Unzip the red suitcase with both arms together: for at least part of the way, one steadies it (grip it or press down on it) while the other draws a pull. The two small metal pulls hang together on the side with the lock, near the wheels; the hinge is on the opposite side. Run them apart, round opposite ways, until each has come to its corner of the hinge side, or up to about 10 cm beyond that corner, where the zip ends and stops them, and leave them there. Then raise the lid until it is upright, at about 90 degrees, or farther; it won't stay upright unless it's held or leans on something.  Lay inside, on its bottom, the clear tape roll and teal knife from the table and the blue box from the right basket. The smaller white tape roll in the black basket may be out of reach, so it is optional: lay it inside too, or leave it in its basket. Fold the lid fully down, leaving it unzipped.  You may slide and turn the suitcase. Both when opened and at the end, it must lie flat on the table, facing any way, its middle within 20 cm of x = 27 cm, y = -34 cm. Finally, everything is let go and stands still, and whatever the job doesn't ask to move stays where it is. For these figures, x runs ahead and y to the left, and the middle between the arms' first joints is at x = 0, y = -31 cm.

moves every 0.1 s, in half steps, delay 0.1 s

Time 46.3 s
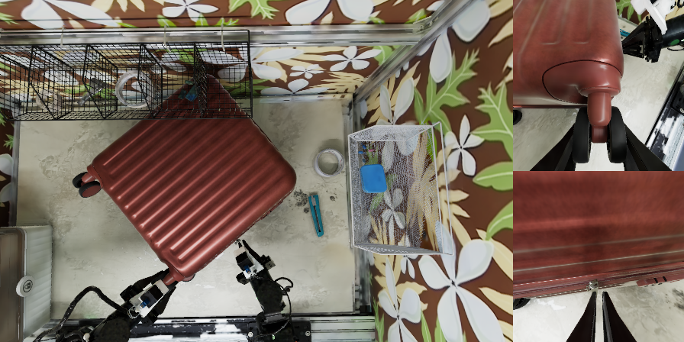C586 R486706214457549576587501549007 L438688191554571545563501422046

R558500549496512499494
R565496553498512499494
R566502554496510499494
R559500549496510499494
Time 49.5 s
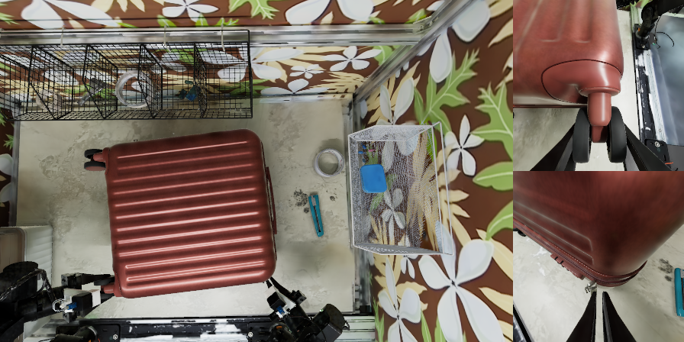C586 R504706187448554566579500562007 L400688188570571503509496401046

R468498462501488504494 L477496505505514504490
R468498462501488504494 L479496506505512504490
R470498465501490504494 L479494506505512504490
R470496469503490503494 L481494506505512504490
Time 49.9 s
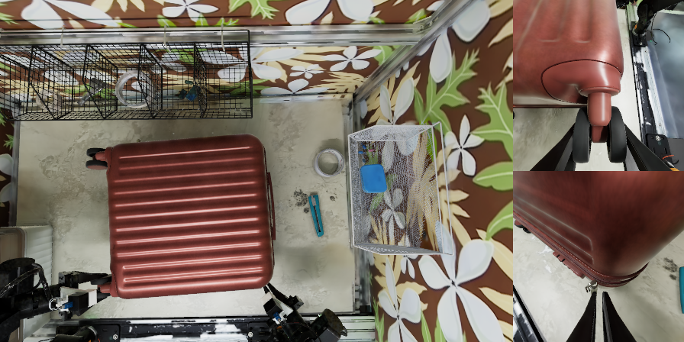C586 R502706183447554565578500563007 L398688189570571500505496400046

R472496470503490503494 L481494506505512504490
R475496475503490503494 L484494505505510504490
R477496480503490503494 L488494504507508504490
R480496485503490503494 L488494504507506504490
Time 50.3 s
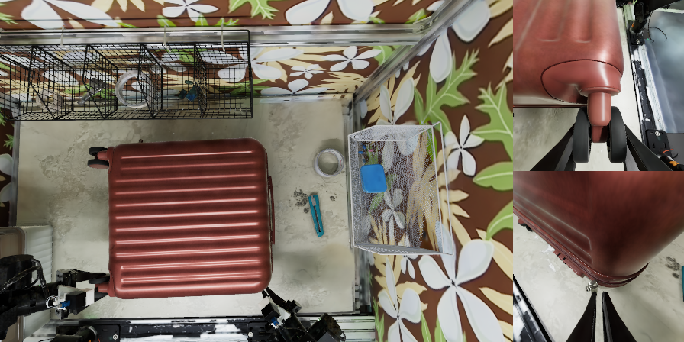C586 R501706181447554565578500563007 L397688189570571498502495400046

R481496487503490503494 L491494503505506504490
R483496488503490503494 L491494503505506504490
R483496488503490503494 L491494503505504504490
R486496491503492503494 L492494504508504503490
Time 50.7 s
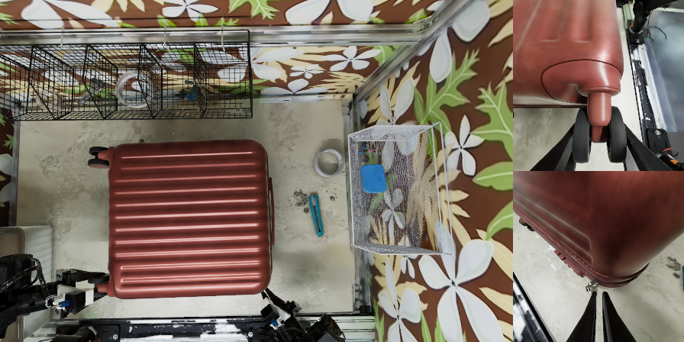C586 R500706180447554565577500563007 L396688190570572497501496400046

R489496494504494501494 L495494503506504502490
R492496497 L497494501
R494496498 L500494500
R497496501 L500496500
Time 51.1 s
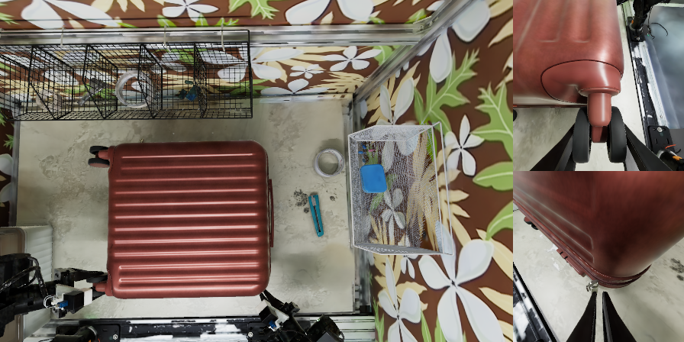C586 R499706179445554564576500565007 L395688190569572498500498400046

R497496501 L503496499
R499496502 L503496499
L503496499
L503496499
L503496499
L503496499
L503496499
L503496499
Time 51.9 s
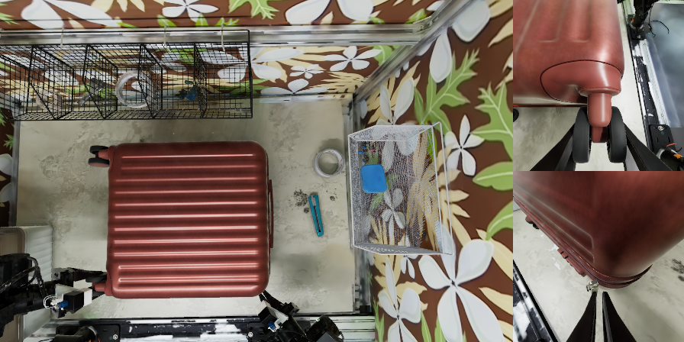C586 R499706178445554564575500566007 L395688190568573498499499400046

L503496497
R503498505 L503496497
R508498507 L503496497
R519498513499504502494 L503496497
R528498518499506502494 L503496497499500496490
R537498527500510500494 L503496497500500494490
R546498539501512503494 L503496497499500491490
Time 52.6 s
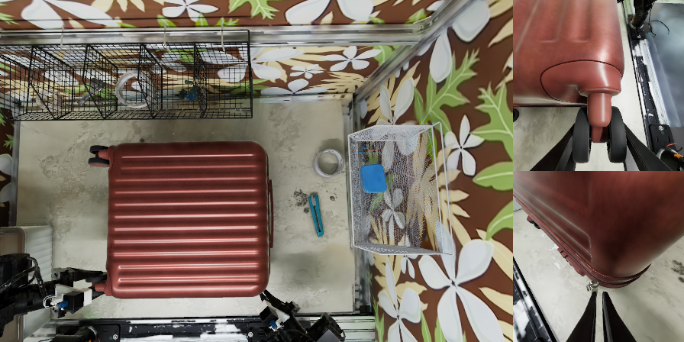C586 R500706179443553563574500567007 L395688191568573498499499400046

R554498552501516503494 L505496497499500489490
R563498563503516503494 L506496496498500487490
R560498573503516503494 L506496494497500484490
R557496576505516504494 L509496491495500484490
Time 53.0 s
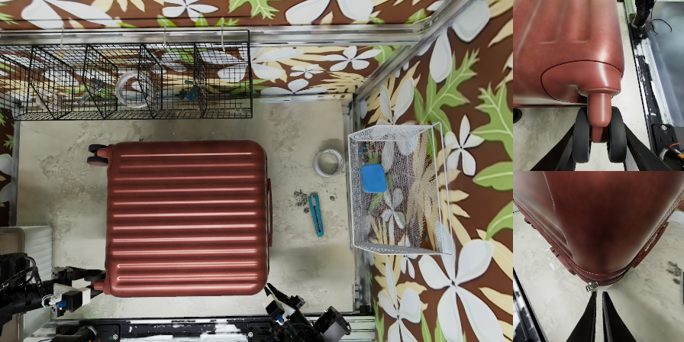C586 R504706184442552563574501567007 L394688192568573500499501400046

R547496581505514504494 L513498487494500481490
R540496583505510504494 L513498485491500478490
R533496591505508504494 L516498484491500476490
R528496598504508506494 L518496483488498473490
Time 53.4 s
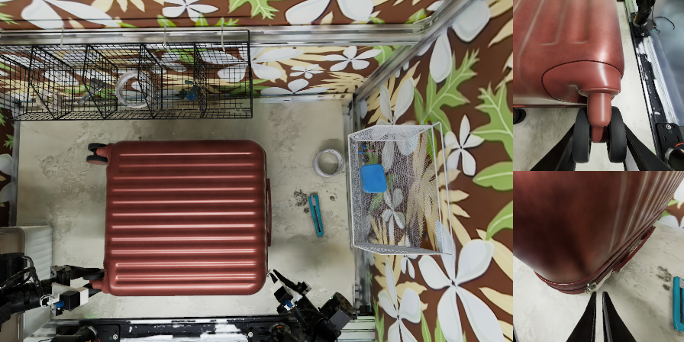C586 R507705193441548565574500567007 L393688193569572502498504400046

R527496608503510505494 L519494481487498470490
R527498610501512504494 L519494481487500470490
R528500587499514502494 L519494481486500472490
R529500590496518499494 L521494480483498469490
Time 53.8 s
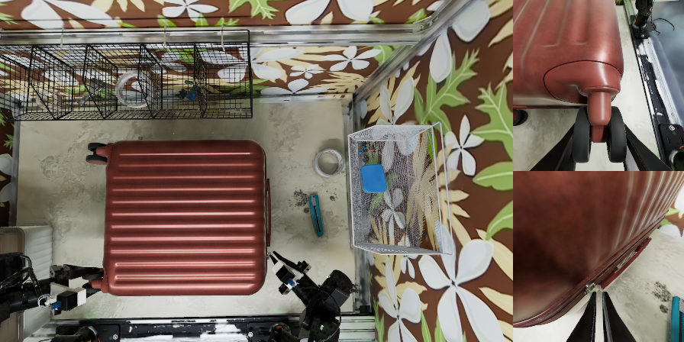C586 R507705206436544563570500571007 L392688193571570503498506400046

R530500599494520498494 L524494478482498466490
R532500589492520497494 L524494478481498468490
R532500593493524496494 L524494478481498468490
R532502599493528496494 L524494478480498466490
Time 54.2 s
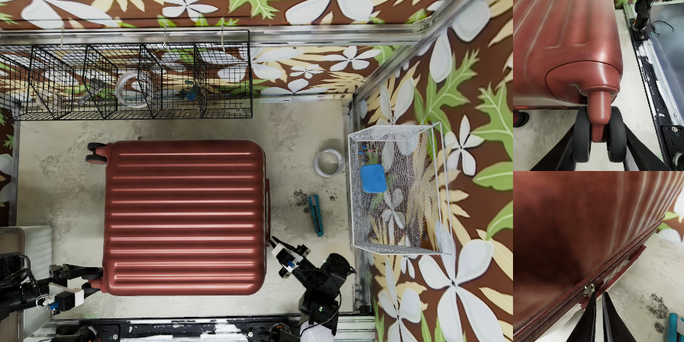C586 R507705216435543562569501572007 L392688193573568504498508400046

R534502589493528496494 L524494478480498466490
R533502597496528499494 L525494477480498466490
R533502604497530501494 L525494477480500466490
R534502595497528501494 L525494477479500468490
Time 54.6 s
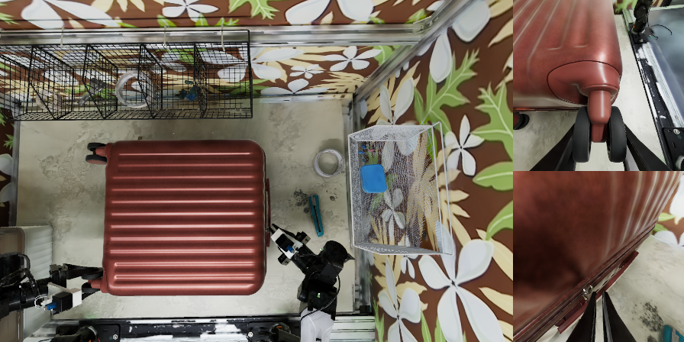C586 R507705225436543563571501571007 L392688193576565504498508400046

R534502602503526505494 L525494477478500465490
R532502606507524511494 L525494477478500465490
R532502595506524508494 L525494477480498466490
R532502599510516514494 L525494477480498466490
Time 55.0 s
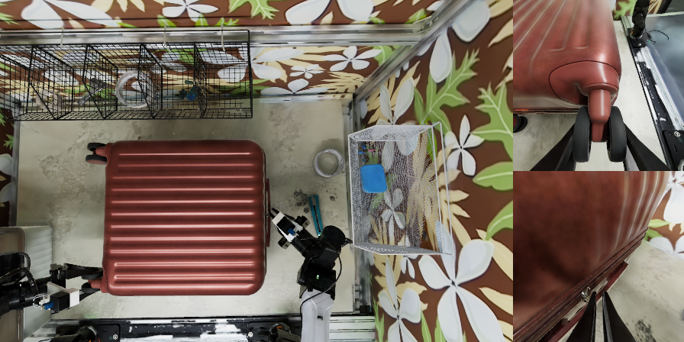C586 R507705236434538565571501571007 L392688193579562503498508400046

R530502605515510520494 L524494478480500466490
R530502592513510517494 L525494477479500468490
R529500590515504520494 L525494477477500467490
R529500590514496521494 L524494478480498466490
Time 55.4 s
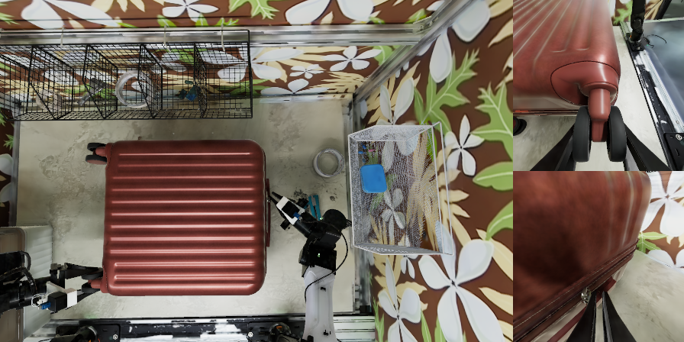C586 R507705247428527564567501575007 L392688193581558503498508400046

R528500604517488525494 L524492478480498466490
R528500604516482527494 L524492478480498466490
R536502594511482523494 L524492478478498465490
R546502589506484519494 L524492478478498465490
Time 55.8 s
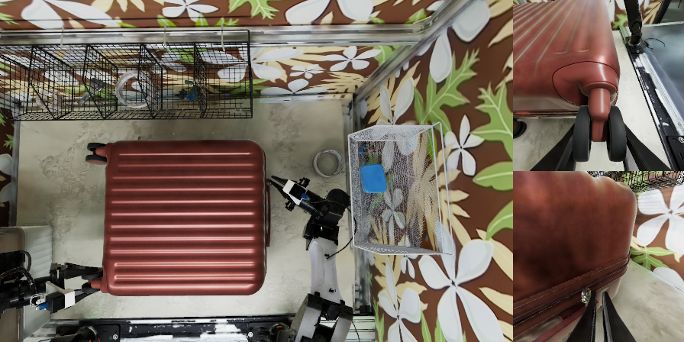C586 R507705260416510553553501585007 L392688193584555503498509400046

R559502551502494513494 L523494461477498467490
R572504518499504510494 L525494443478500472490
R583504492497514508494 L524494428475500473490
R593504480498518506494 L525496413473500479490
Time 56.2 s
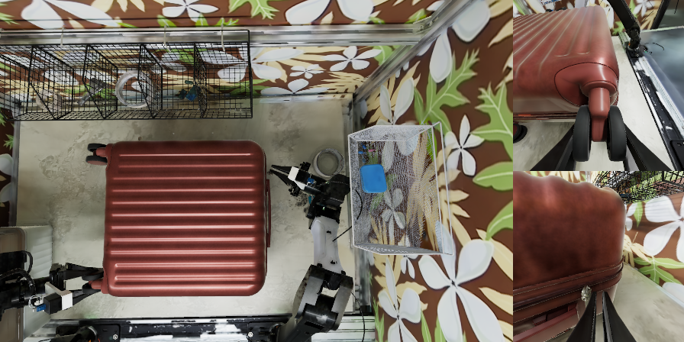C586 R507705265408503540540501592007 L393688192587549504498512401046

R592504476496524505494 L521496406470500482490
R589504479497528503494 L520498403465498484490
R583504484497530503494 L516498406463498485490
R578504486496534505494 L515498410461496485490
